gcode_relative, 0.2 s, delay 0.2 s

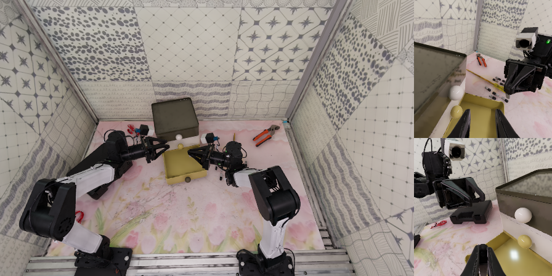R 374 -1 196, 23 97 -1, 94 -22 -26, 11. L 388 107 225, 45 -88 -14, -87 -47 17, 31. Camera -91 -79 908, 61 2 -79, 4 -100 1

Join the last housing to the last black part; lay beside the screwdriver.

T1 G91 G1 X-5.8 Y-22.3 Z-16.8 A-8.6 B11.9 C-10.7 S0.0
T2 G91 G1 X35.6 Y-11.1 Z11.8 A9.0 B4.5 C7.7 S31.8
